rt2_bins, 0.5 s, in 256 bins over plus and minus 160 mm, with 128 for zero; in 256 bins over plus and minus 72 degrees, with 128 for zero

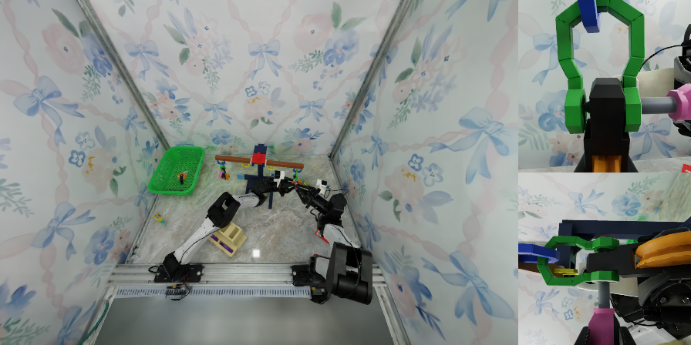R 319 -237 236, 70 71 1, 2 0 -100, 19. L 376 -245 192, -8 -93 37, -100 7 -3, 21. Camera -121 -56 898, 63 0 -78, 0 -100 0

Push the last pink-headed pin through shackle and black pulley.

0 139 128 129 128 129 129 236 134 129 129 127 131 132 226
